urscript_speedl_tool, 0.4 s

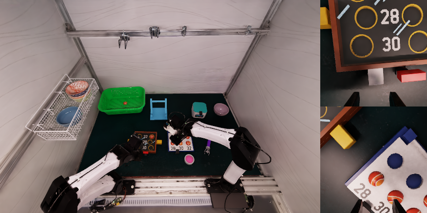R 90 786 383, -20 96 19, 68 0 73, 37. L -152 815 299, 11 93 36, 99 -7 -11, 35. Camera 874, -1 76 65, 100 1 0

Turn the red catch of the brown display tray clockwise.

speedl(in_tool([0.000, 0.000, 0.000, 0.00, 0.00, 0.00]), a=5) # right
rq_move(154) # right
speedl(in_tool([-0.003, 0.002, 0.004, 0.00, 0.00, 0.01]), a=5) # left
rq_move(156) # left
